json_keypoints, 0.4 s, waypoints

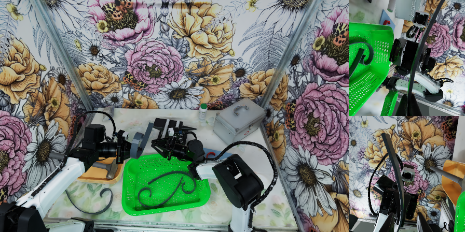R 324 44 225, 22 96 15, 3 15 -99, 28. L 279 102 245, 18 -95 -26, 26 -21 94, 4. Camera -117 -58 877, 68 2 -73, 2 -100 -1
{"right": {"points": [297.9, -72.1, 206.2, 323.1, 40.0, 248.2, 324.4, 47.2, 200.9]}, "left": {"points": [256.5, 215.3, 276.1, 281.8, 99.2, 255.9, 275.6, 104.2, 233.2]}}

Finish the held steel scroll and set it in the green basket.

{"right": {"points": [307.1, -36.4, 218.2, 331.0, 76.1, 260.5, 333.7, 83.0, 212.3]}, "left": {"points": [256.5, 215.3, 276.1, 281.3, 99.6, 254.0, 276.2, 103.8, 235.1]}}
